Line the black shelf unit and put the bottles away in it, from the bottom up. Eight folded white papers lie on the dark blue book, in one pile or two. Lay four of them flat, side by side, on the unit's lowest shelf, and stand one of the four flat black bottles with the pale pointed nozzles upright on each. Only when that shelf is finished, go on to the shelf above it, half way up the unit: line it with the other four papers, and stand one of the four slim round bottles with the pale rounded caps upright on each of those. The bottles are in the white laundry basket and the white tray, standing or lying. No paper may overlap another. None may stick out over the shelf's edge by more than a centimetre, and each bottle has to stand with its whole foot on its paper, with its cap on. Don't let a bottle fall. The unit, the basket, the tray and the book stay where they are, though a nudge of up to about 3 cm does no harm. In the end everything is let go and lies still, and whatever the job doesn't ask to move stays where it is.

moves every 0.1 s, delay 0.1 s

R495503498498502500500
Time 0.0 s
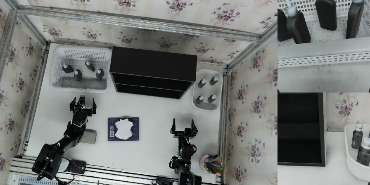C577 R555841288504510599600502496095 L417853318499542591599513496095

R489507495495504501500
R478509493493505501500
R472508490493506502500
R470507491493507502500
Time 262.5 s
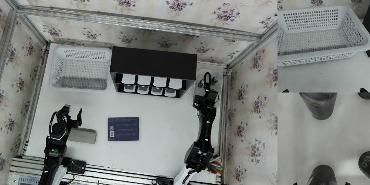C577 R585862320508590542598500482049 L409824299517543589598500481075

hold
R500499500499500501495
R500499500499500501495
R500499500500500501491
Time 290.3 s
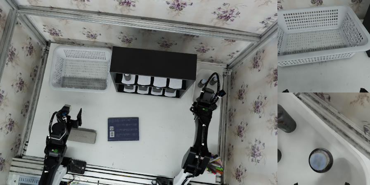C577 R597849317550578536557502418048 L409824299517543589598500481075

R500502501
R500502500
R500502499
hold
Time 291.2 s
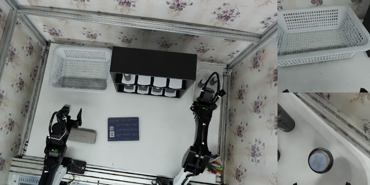C577 R597850317550579535556501417050 L409824299517543589598500481075

R512516513502500498507
R511512510
R510509509
R510505507502499499500
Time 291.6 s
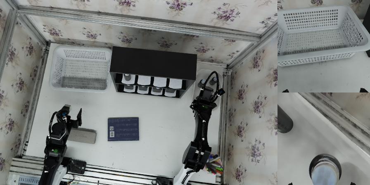C577 R598857320550580534556501417060 L409824299517543589598500481075

R510504508
R508505507501498499500
R506505506
R505504507
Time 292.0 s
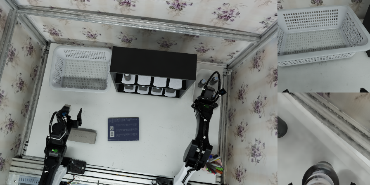C577 R601859320551580533555500416060 L409824299517543589598500481075

R506503508
R506504509
R505503508
R503501507
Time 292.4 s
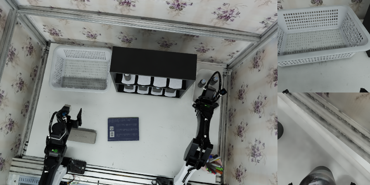C577 R603861321551580533555500416060 L409824299517543589598500481075

R502499506
R502497506
R502497505
R502498504
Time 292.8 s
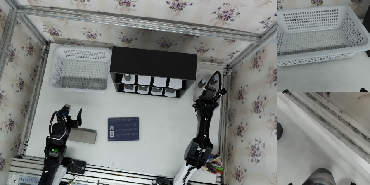C577 R603862321551579534555500417060 L409824299517543589598500481075

R501498503
hold
hold
hold
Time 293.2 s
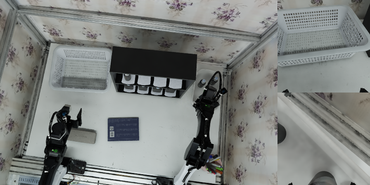C577 R604861322550579535556501417060 L409824299517543589598500481075

hold
R500500500500501500495
R500500500500501500495
R500500500500501500491
R500501499499501500491
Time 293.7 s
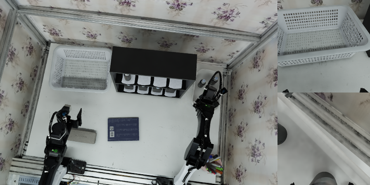C577 R604861323551579536556501417054 L409824299517543589598500481075

R500502498499500500491
R499502498499500500491
R499502498499500500491
R499502498499500500491
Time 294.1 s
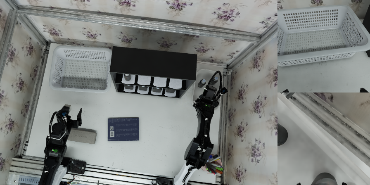C577 R604861323551578536556501417040 L409824299517543589598500481075

R499502498499500500491
R499502498499500500491
R499502498499500500495
R499502498499500500495
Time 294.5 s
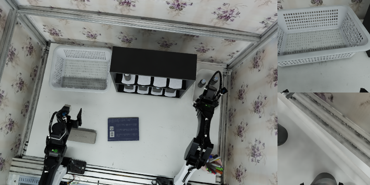C577 R604861323551578536556501417035 L409824299517543589598500481075

R498493495498500501495
R497485491496500501506
R495470491498499501500
R493456492500497501500
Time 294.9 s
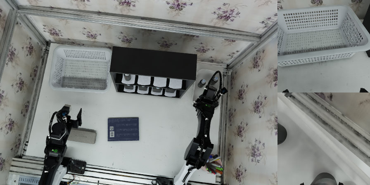C577 R603861322550580534556500417035 L409824299517543589598500481075

R483448493504494501500
R475441497508491501500
R469439497511489501500
R465447495510489501500
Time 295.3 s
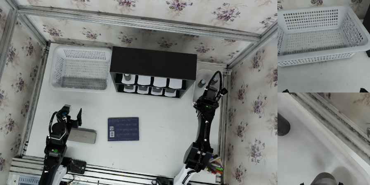C577 R600852319547581535559500419035 L409824299517543589598500481075

R465456492508489501500
R466461490507490501500
R464465487506490501500
R463466485506491501500
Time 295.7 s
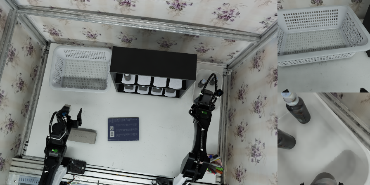C577 R590843315543579543566505425035 L409824299517543589598500481075

R463471484505492500500
R463475484505493500500
R464482485505494499500
R465487487506495499500
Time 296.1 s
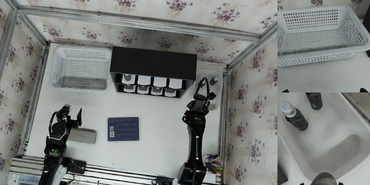C577 R578838310539579547572506431035 L409824299517543589598500481075

R467492491507496498500
R470493495509497498500
R475498498509498497500
R479501499509499498500
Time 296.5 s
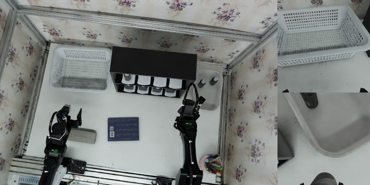C577 R566843304535580548577504437035 L409824299517543589598500481075

R485507502507499498500
R489509504506499498500
R493504506506500498500
R494505508505500498500
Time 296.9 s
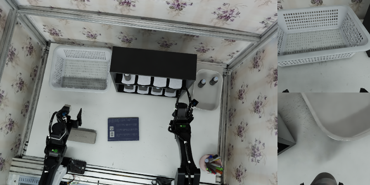C577 R561850302535580549580502439035 L409824299517543589598500481075

R495508508504500499500
R496511506503499499500
R496510505
R497505505503500499500
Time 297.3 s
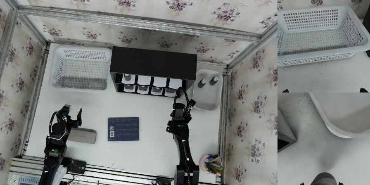C577 R559854302535580549580502440035 L409824299517543589598500481075

R497502507503499499500
R498502507503499498500
R498503506502499498500
R498504505
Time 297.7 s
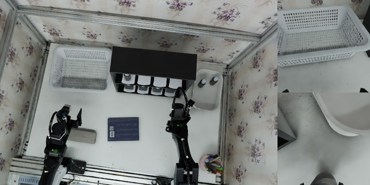C577 R558857303534580549581501441035 L409824299517543589598500481075

R498503504
R499500504502499498500
R499498504503499498500
R500496504503499498500
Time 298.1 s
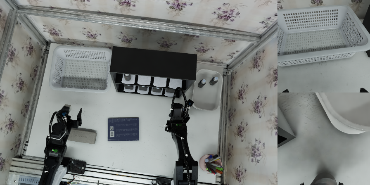C577 R558859303534581548581500441035 L409824299517543589598500481075

R500496504503500498500
R500496504503500498500
R500495504503500499500
R499496503
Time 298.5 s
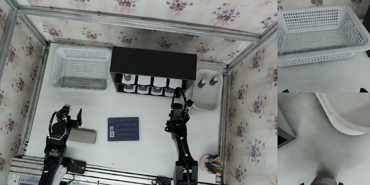C577 R558859303535580549581500441035 L409824299517543589598500481075

R500497502
R500498501
R500498500
hold
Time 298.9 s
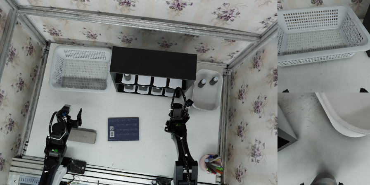C577 R558859304535579550581501441035 L409824299517543589598500481075

R500498500
R500498500
R500498500
R500498500
R500498500
R500498500
R500498500
R500501502
R500504503502500501500
R500507503
R500510502
R500508502
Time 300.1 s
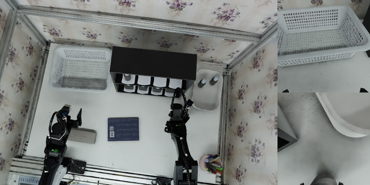C577 R558860304535578551581502441035 L409824299517543589598500481075

R500506502499500501500
R500506502
R500506501
R500506501
R501506501
R500506501499500501534
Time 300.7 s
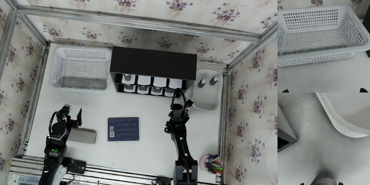C577 R558860304535578552581502441035 L409824299517543589598500481075

R500504501499500501534
R500501502500500501520
R500500502
hold
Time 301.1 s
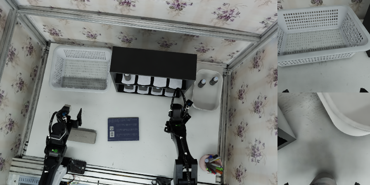C577 R558861304535579551581501441068 L409824299517543589598500481075

hold
R500495505505500498500
R501490509510500495500
R502488509515501492500
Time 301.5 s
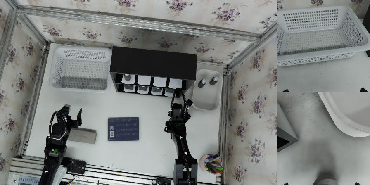C577 R557861305535578553581503442068 L409824299517543589598500481075

R503488505517502490500
R502489502517502488500
R502484503518502487500
R503484503518502487500
